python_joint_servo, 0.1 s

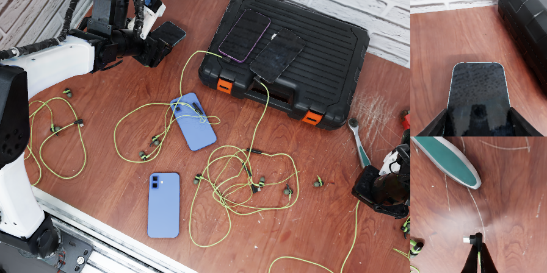R joints 2 117 86 -59 0 13, 385 -295 36, 0 -1 -100, -20 -98 1, 6. L joints 6 119 77 -5 17 12, 535 303 58, 67 -24 -70, -27 -96 7, 72. Camera 149 1 758, 28 12 -95, 42 -91 1
right.servo_j([0.031, 2.042, 1.507, -1.027, 0.002, 0.221])
right.gripper.move(0.006)
left.servo_j([0.104, 2.075, 1.340, -0.080, 0.305, 0.215])
left.gripper.move(0.072)

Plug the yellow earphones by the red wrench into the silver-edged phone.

right.servo_j([0.031, 1.998, 1.506, -1.034, 0.003, 0.222])
right.gripper.move(0.000)
left.servo_j([0.108, 2.041, 1.357, -0.059, 0.316, 0.228])
left.gripper.move(0.030)
